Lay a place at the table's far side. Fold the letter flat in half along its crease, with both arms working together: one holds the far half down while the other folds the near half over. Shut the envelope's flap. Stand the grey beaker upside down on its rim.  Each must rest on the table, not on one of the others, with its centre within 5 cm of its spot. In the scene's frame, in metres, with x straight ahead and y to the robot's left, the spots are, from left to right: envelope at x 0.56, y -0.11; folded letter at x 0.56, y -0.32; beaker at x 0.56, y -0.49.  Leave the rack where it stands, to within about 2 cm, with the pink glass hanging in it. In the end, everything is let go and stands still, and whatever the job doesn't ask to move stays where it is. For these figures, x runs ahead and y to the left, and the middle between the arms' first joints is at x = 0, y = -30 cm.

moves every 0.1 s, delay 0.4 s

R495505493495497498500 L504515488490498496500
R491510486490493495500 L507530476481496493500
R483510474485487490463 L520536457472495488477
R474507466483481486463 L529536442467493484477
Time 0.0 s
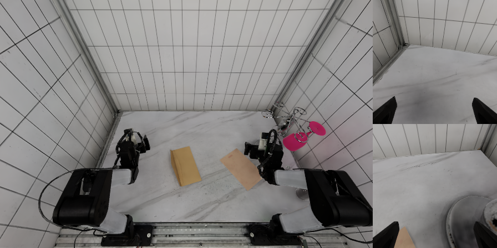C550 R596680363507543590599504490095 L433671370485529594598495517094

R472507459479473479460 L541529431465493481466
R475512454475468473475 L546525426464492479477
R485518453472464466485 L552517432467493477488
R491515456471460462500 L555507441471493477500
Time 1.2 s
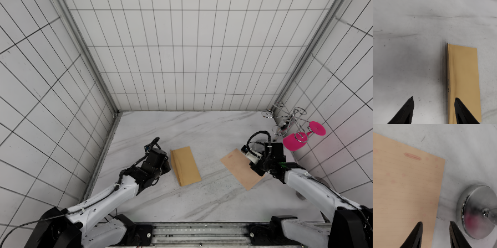C550 R587684338497584553560459569034 L472680334514580559589464527050

R501507450475451489500 L501493501
R501506456478457493500 L501492502
R501503470485470496500 L501493501
R500501481490481498500 L501495501
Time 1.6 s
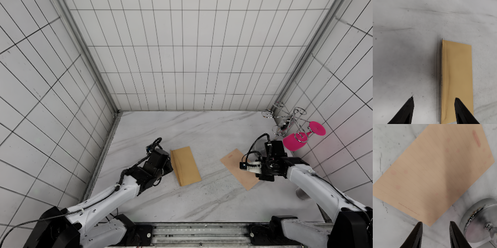C550 R589686326497595530508470595034 L474680333517580558588461528050

R500499489493490499500 L500497500
R500498491495494500500
R500498492495497500500
R500497492495498500500
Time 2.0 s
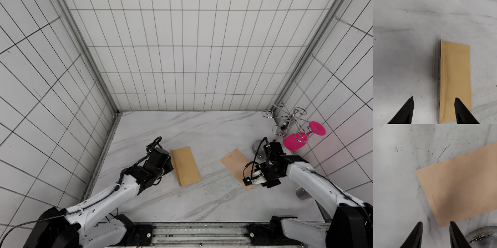C550 R589689316498599513469487594034 L475678333517579558588461528050

R500497492495499501500
R500498492496499501500
R500499493497500501500
R499500495
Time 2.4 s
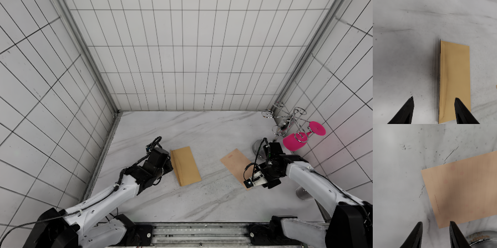C550 R589689316498599511464489592034 L475678333517580558588461528050

R498500498
hold
hold
hold
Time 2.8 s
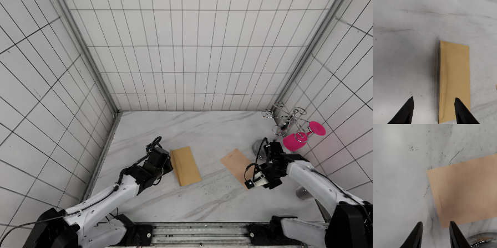C550 R589688314498600508463492592034 L475678333517580558588461528050

hold
hold
hold
R501501504502500500500 L505500506502501499500
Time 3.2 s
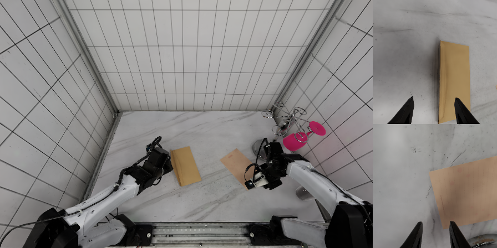C550 R589688314497600507463492593034 L475678333517579558588461528050

R501503507503499500500 L509500511503503498500
R503507511503499500500 L514504518504504498500
R504512512504499499500 L518509522504505498500
R506518511 L518515523503504499500
R507522509 L518518523504504499500
R508523504500500499500 L516520518503502499500
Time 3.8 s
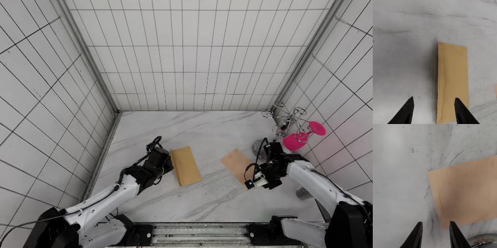C550 R589688315496600509463491592034 L476677334518578559587459527050

R507522502499500499500 L514522514503502499500
R505518500 L511523509501502500500
R503516498498499500500 L508526505
R502514496 L504526500499501502500
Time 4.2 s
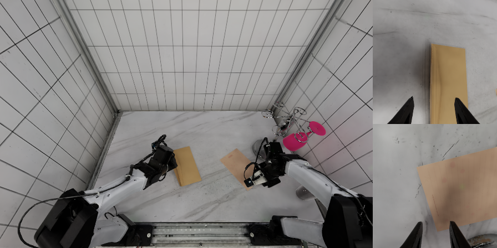C550 R590692318497599511463489592034 L480683340520578560588459525050

R502513495 L502526496498501502500
R501512495 L498522494497500503460
R501512495 L496519493497500503460
R500512495 L494517493497499503469
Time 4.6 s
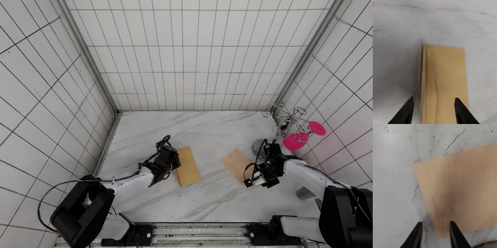C550 R592696319497599510464489593034 L484688343522577560588457523050

R500513494 L494516493497499503489
R500512494 L493516492496500504500
R500511494 L492517490495500505500
R500510494498499500500 L489517493494502507500
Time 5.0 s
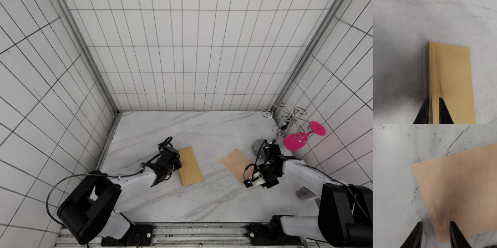C550 R592698319497599510464489593034 L486691343522577560588458522006

R500509493 L486518495493504510499
R500509493497499500500 L480517506492506514499
R500508493497499500500 L475517515490508518499
R501507493 L466517528489508522499
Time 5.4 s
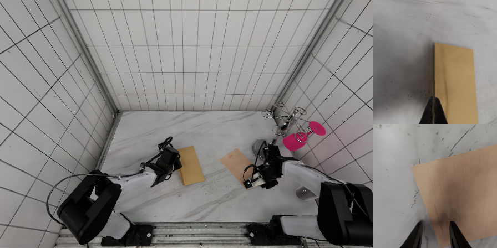C550 R592700318497599510464489593034 L486691343522577559588458522001

R501506494 L462518533488509524499
R501506494 L458519537488509527499
R500506495 L455519538487509530499
R500504496 L453519539487508535499
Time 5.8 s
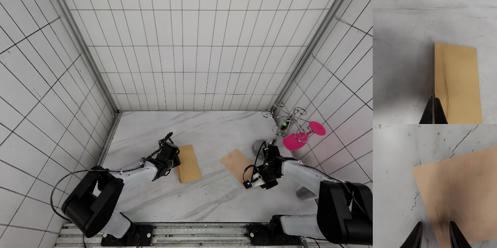C550 R592700318497600509464490593034 L483691349517580557592467519001

R500504496 L451519539487508540499
R500504496 L451519540488508545499
R500504496 L451518540488508548499
R500504496 L454517543489508548499
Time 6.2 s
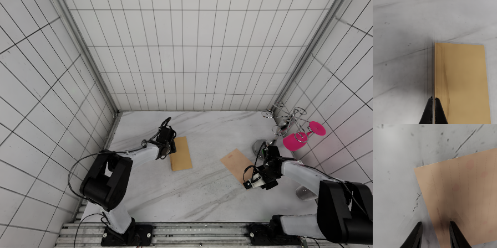C550 R592701318497600509463491593034 L474690367502584554598488515001

R500504496 L455517546489507547499
R500504496 L461517542491505540499
R500504496 L467516538492504533499
R500504496 L476517524494503522529
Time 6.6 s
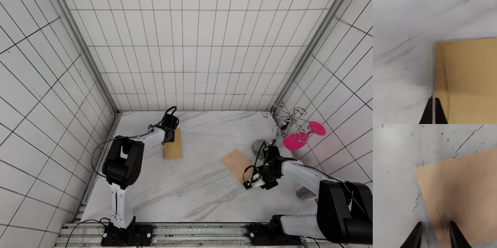C550 R592701318497600509463491593034 L466690386476582552597524506001

R500504496 L482517516495502514529
R500504496 L490517504494501504520
R500504496 L497516500495500496500
R500504496 L506515495493500485507
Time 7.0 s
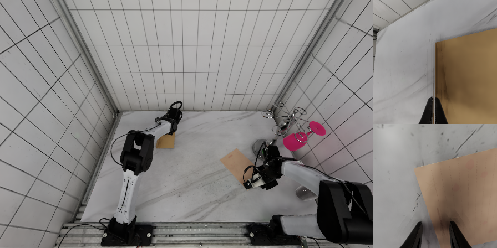C550 R592701318497600509463491593034 L460692403455571554584554500006

R500504496 L515515492492501475507
R500504496 L521504493493501465512
R500504496 L525492495496501458509
R500504496 L520478498499499458515
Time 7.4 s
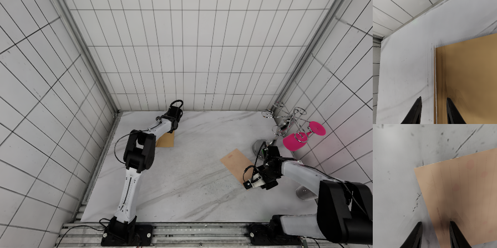C550 R592701318497600509463491593034 L461692406456571554584555496032

R500504496 L515470501501498461511
R500504496 L502478500501497473506
R500504496 L493492497499496484500
R500504496 L492502495498497492500
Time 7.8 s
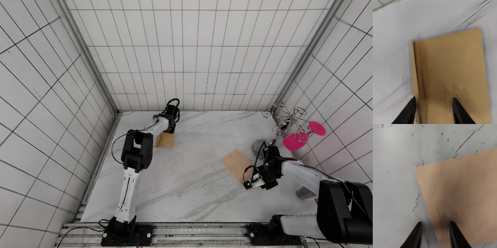C550 R592701318497600509463491593034 L466695405479584550596528493046

R500504496 L494507494497498496500
R500504496 L496504495498499497500
R500504496 L496503496
R500504496 L495503496
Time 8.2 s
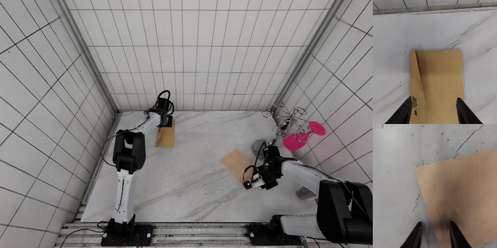C550 R592701318497600509463491593034 L467686407499586552600503497054

R500504496 L495502496
R500504496 L495501497
R500504496 L496498499
R500504496 L498497500
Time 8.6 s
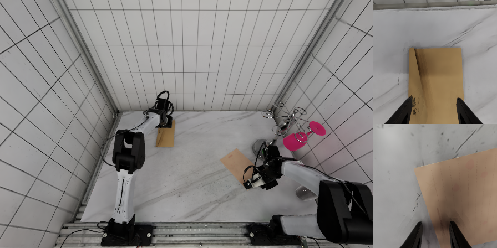C550 R592701318497600509463491593034 L468687406500586551600501498054

R500504496 L500497500
R500504496
R500504496
R500504496
